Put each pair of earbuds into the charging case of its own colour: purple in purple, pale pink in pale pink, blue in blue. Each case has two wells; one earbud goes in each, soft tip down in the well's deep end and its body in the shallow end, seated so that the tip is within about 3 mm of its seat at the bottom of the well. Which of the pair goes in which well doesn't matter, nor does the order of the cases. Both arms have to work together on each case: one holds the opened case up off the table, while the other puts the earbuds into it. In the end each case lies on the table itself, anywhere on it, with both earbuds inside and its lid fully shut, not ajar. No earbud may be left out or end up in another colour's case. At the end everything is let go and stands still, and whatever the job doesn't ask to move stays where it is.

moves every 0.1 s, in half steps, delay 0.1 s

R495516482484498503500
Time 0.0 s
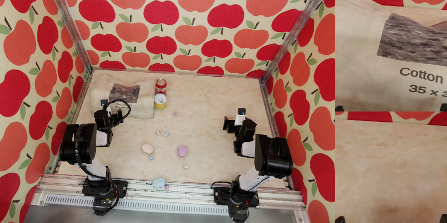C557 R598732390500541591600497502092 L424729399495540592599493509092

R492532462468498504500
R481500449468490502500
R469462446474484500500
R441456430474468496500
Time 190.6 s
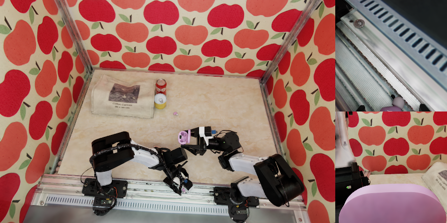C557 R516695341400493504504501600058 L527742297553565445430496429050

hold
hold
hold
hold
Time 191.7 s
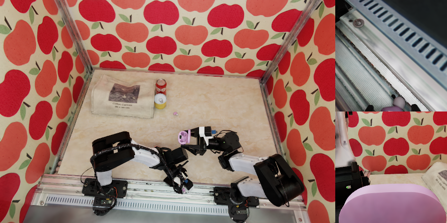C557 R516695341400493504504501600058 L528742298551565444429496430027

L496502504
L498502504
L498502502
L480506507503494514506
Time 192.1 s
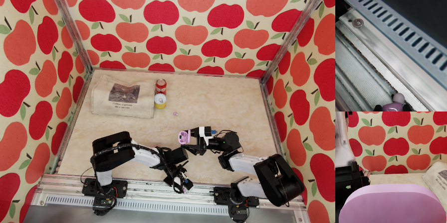C557 R516695341400493504504501600058 L527742298551566444429496430020

L463512512508492526500
L467510512508492524500
L469512512507492522500
L475512510505494516500
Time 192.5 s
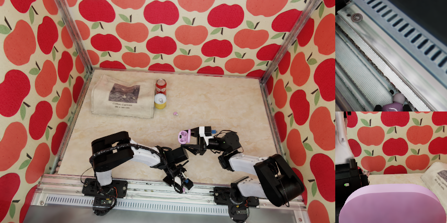C557 R516694341400493505505501600058 L526742298549568446430494429020

L476510508505494514500
L478510507505496512500
L478510505505496512500
L482510505503496510500
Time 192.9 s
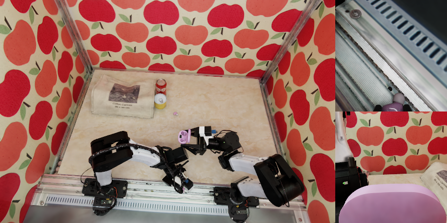C557 R516694341400493506506501600058 L525742298547570446430493429020

L484510503503496508500
L488508503500498506500
L488508503
L490508501
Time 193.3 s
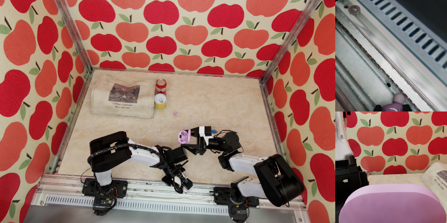C557 R516694341400493505505501600058 L525742299546571447431492428020

L490508501
L490508501
L490508501
L472506498501500512500
L452504497499500518500
L430482502505502522500
L418460507511506519500
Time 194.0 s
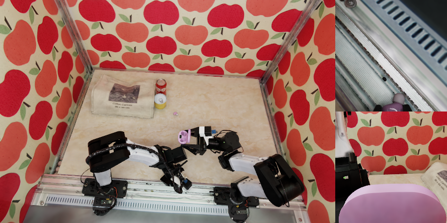C557 R516694341400493505505501600058 L521742299543574449432490428020

L417424517525512510500
R500500504 L429390525534518500500
R500500506 L438366534542524491500
R500500506 L446354539545526489500
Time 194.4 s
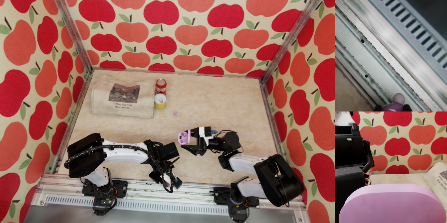C557 R516694340400493503503501600058 L507732303534585459431493428020

R500500504 L445352546550526493500
R500500504 L443354548554528497500
R500500504 L450358561562526502500
R500500504 L457360573572526503500
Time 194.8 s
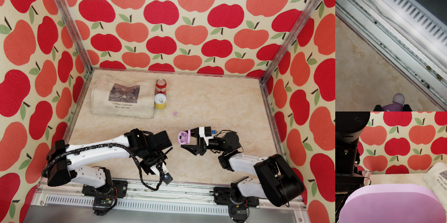C557 R516694340400493503503501600058 L499709311533592480424514437020

L483368581587530507500
L503374582597536510500
R489498491498492498490 L533380574605542513500
R477496479494482498490 L555388571607542515500
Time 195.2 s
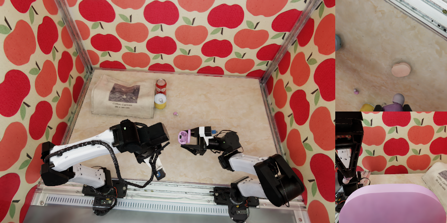C557 R516694341400493504504501600058 L495688322528595517415532459020

R456480463496470498490 L564402556599538514500
R439468448498460500490 L565406544589532508500
R445470451500462500490 L552426529566524502500
R457478461500470500490 L545440517546518495500
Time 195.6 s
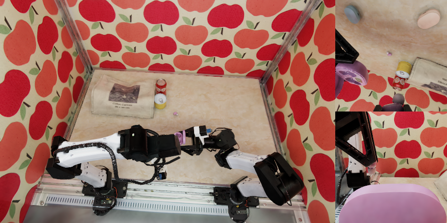C557 R508690336401492491491500600058 L502677328524581553405532494020

R479494477496482498490 L537458508527510490500
R489500483496488498490 L536468502513508485500
R495502488498492498490 L538474496505506484500
R497500490498494498490 L538478492501506482500
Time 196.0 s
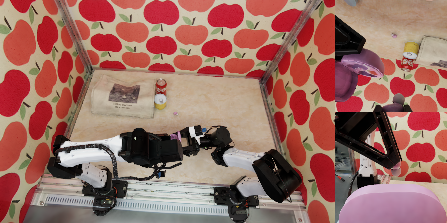C557 R504689333402492483483500599058 L502674330523574564404527503020

R497500492498494500490 L538480492501506482500
R499498492 L535480490499506482500
R499498492 L533482490499504482500
R500494494 L526486492499502486500
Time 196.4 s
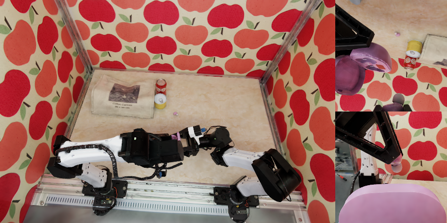C557 R504689333402493482482503598058 L504672330526572564405530504020

R500494496 L516494495497502490500
R500496498 L508500497
hold
hold
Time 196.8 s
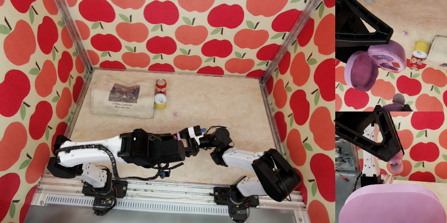C557 R504689332402492481480502598058 L507671329530570564407535505020

L496504498
L496504498
L496504500
L496504500
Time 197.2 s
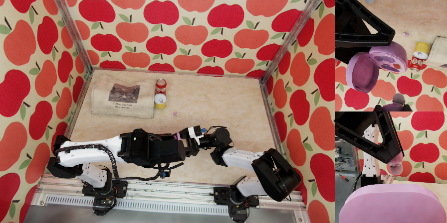C557 R504688332402492481480501598058 L507671329531571564407536505020

L496502500
L496502500
L496502500
hold
hold
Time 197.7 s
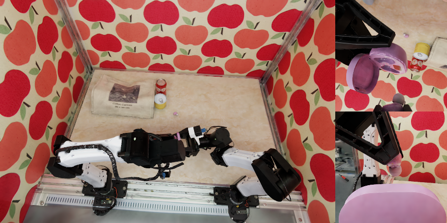C557 R504688332402492481480501598058 L507671329531571563407535506020

hold
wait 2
L500504504502500502500
L505510510504500504500
L511522517506502506500
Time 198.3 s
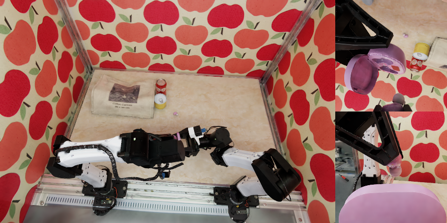C557 R504688332402492481480501598058 L507672329530571563406534506020

L518526525508502505500
L522526525508500501500
L523518521508500497500
L523512515506500496500
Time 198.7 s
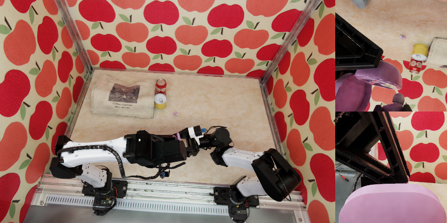C557 R504688332402492481480501598058 L508677331528572564405530508020

L519506513506498496500
L515502511
L511502509
L508502507
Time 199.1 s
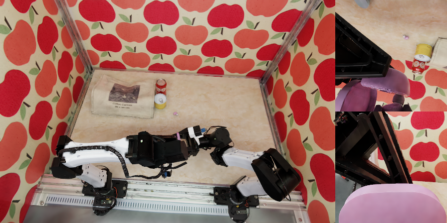C557 R504689332402492481480502598058 L509678332529570565405531509020

L506502508
L506502508
L506502508
L504502508
L504502508
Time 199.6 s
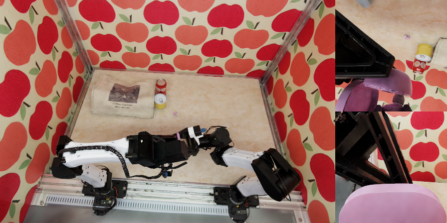C557 R504689332402492481481502598058 L510678332530570565406532509020

L502502506
hold
hold
hold
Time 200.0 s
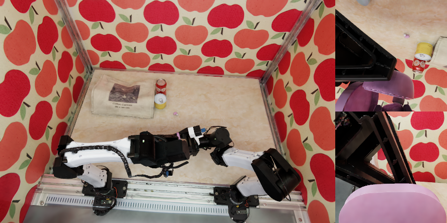C557 R504689332402492481481502598058 L510678333529569566405531508020

hold
L500500500500500500514
L500500500500500500508
hold
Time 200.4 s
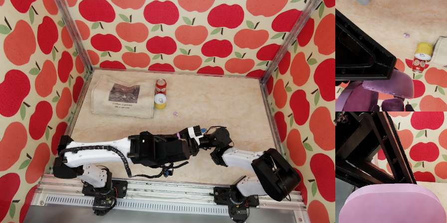C557 R504689332402492481481502598058 L510678333529569566405531508027

hold
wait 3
L486500493496498504500
L473498488493496508500
L465488484480488501500
